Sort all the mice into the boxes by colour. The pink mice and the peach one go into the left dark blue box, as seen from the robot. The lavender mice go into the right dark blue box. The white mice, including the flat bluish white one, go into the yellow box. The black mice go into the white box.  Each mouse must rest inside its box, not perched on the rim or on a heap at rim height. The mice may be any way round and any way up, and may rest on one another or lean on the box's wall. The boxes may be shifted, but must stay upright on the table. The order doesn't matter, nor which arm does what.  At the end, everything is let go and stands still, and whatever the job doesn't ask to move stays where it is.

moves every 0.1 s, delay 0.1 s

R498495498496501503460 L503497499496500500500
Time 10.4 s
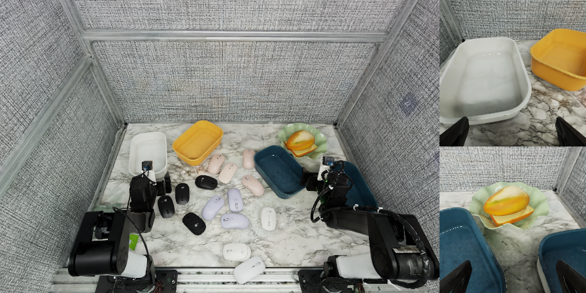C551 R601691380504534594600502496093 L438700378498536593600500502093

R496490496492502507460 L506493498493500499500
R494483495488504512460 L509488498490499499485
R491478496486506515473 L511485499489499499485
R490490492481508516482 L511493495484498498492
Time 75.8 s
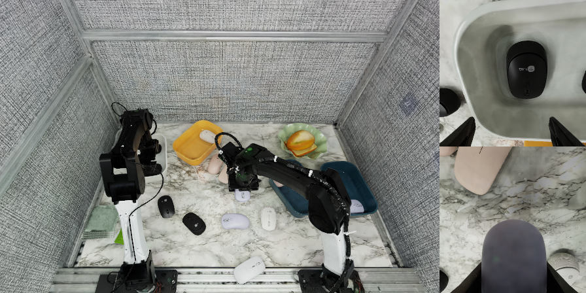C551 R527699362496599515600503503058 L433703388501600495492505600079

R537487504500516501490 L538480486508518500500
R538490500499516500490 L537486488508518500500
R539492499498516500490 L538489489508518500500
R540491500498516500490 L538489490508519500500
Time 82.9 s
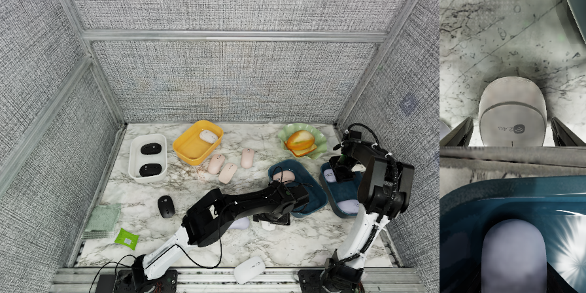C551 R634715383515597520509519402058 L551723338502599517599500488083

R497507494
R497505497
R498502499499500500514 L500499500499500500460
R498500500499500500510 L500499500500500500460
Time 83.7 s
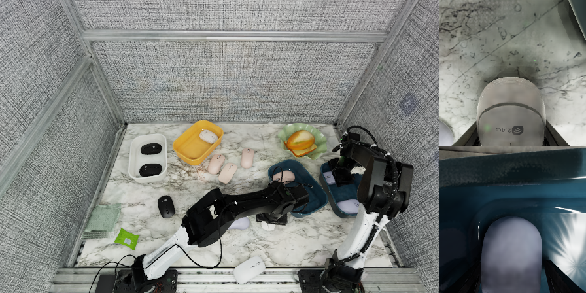C551 R633717381514598517509516402068 L551722338501599517599501488059

R500439502501500499511 L502445501
R499432500501500499511 L499443499
R498446496501500499506 L495459497
R498463493 L492477496
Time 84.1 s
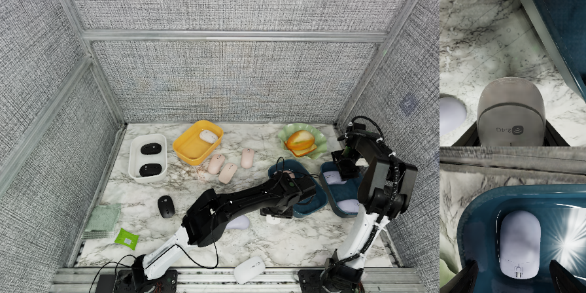C551 R634704384514597518508516402079 L554707339505598518599497488059

R497479491 L490494496498500504490
R498484493 L493497497498500503490
R499484496 L497496499
R499484498 L500496500
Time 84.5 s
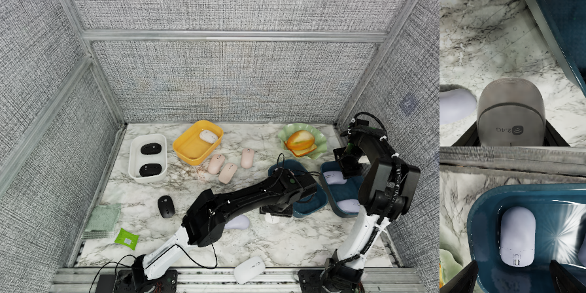C551 R633701382513598516508515401079 L551704338502599517599500488059

R500484500 L501498501
R501486501503500498500
R502491502
R502497501
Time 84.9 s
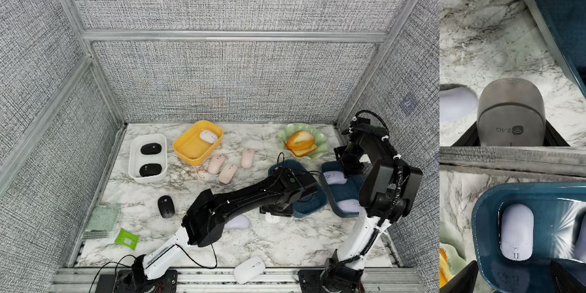C551 R633697382514597518509517402079 L551704338502599517599500488059

hold
R501502500
R500502500
R500502500
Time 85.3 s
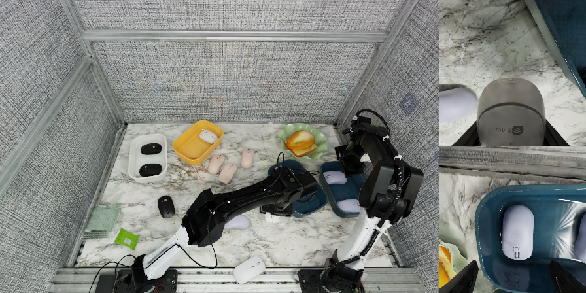C551 R633696382515597518509517402079 L551704338502599516599500488059

R500502500
R500502500
R500502500
R500502500
R500502500
R500502500
R500502500
R500502500
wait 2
R500502500
R493499497498494499500 L496499506501498499490
R485497494497489498500 L491499512502496499490
R476493489495481497500 L484498520502493498490
R470490484494476497500 L480493525504491496490
R469486480494473496500 L481485529506490494490
R470486479494472496500 L484476530507490491490
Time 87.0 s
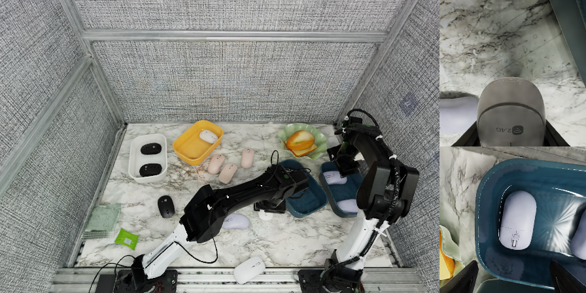C551 R626696381514598517525513404079 L545709343497599515600503494059

R470489478494472495500 L486474530508490490490
R470493478493472495500 L484478530508490491490
R470496478493472496500 L483481529508490492490
R471496479493472496500 L483482530508490493490
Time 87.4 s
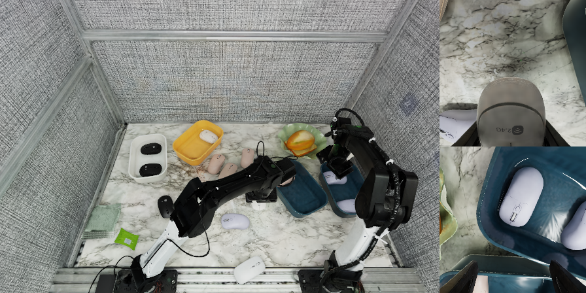C551 R615693377513598516551507414079 L539706352501598518600498503059

R471496479493472496500 L483482530508489493490
R471496479493472496500 L483481530508489492490
R471496479493472496500 L482480530508489492490
R472496479493472496500 L482479530509489492490
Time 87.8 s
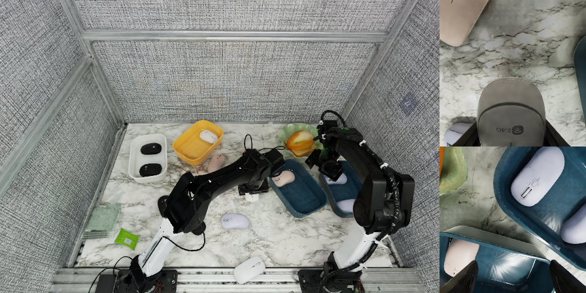C551 R605692374513598513572500431079 L533706361503598520599495512059

R472496479493472496500 L483479530509490492490
R472497478493472496500 L483480530508490492490
R472497478493472496500 L482480530508490492490
R472498478493472497500 L482481530508489492490
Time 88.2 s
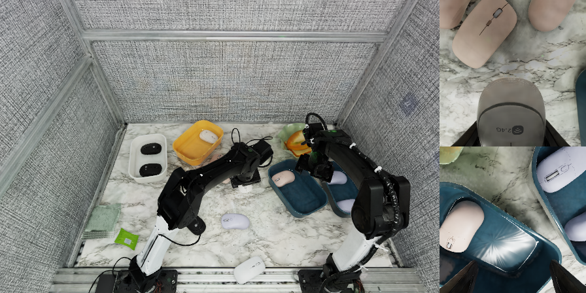C551 R594692370513599511589494454079 L526705370505597524597490522059

R473498478493472497500 L482481528508490492490
R473498478492472497500 L484480528508490492490
R473499478492472497500 L484480528508490492490
R473501478492472497500 L484479529508490491490
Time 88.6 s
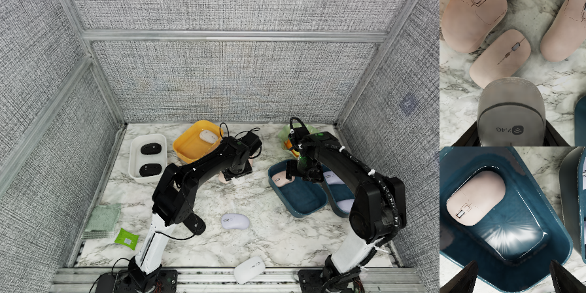C551 R583692366512599510598490481079 L519704379505596528594486531059

R474503478493473497500 L484479529508490491490
R474505478492473497500 L484479529507490491490
R474506478492473497500 L485479528507490490490
R474507479492472497500 L486479529507490490490
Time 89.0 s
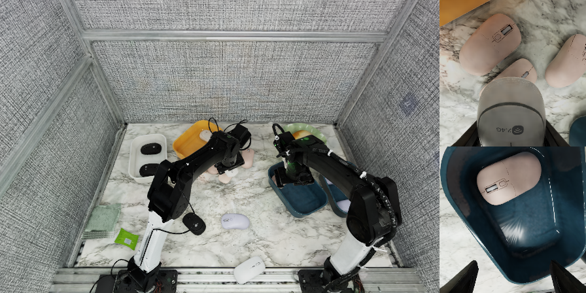C551 R572693362512599508599487509079 L512703387506595531590481539059

R474509479492472497500 L487478530508491490490
R474511479491472496500 L488478531508491490490
R474513479490473496500 L489479532508491490490
R474515480489473496500 L489481533508491490490
